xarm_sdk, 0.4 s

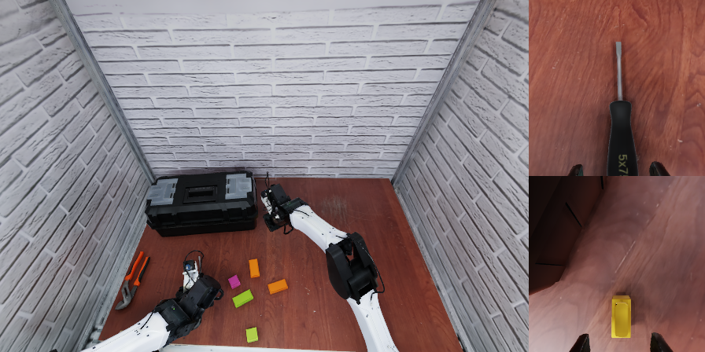R 495 -8 56, 41 25 -88, 52 -85 0, 40. L 237 240 55, 67 20 -72, 27 -96 -2, 41. Camera -53 -12 891, 69 4 -72, 3 -100 -3
right.set_servo_cartesian([495.5, -8.0, 56.1, 179.9, -28.6, 31.4])
right.set_gripper_position(375)
left.set_servo_cartesian([236.7, 239.6, 54.9, -178.5, -44.2, 14.8])
left.set_gripper_position(392)

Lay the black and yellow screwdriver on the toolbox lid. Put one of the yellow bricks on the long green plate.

right.set_servo_cartesian([500.7, -12.2, 43.3, 180.1, -28.2, 28.9])
right.set_gripper_position(378)
left.set_servo_cartesian([233.0, 234.3, 34.7, -178.7, -44.4, 15.4])
left.set_gripper_position(388)
